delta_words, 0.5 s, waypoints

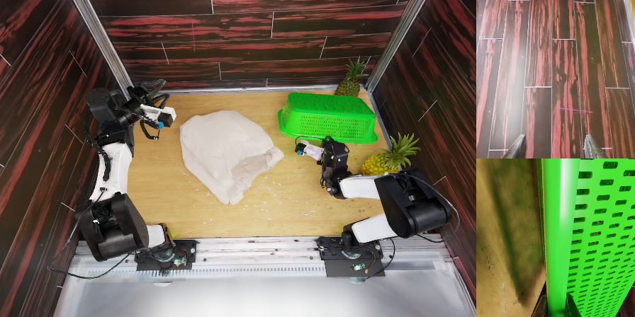R 312 768 545, 20 30 93, 7 -95 29, 11. L -237 524 566, 65 3 76, 0 100 -3, 46. Camera 884, -2 85 52, 100 3 0

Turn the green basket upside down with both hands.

R right 2 down 29 away 12 tipaway 5 cw 1 tipright 4 close 11 L tipaway 0
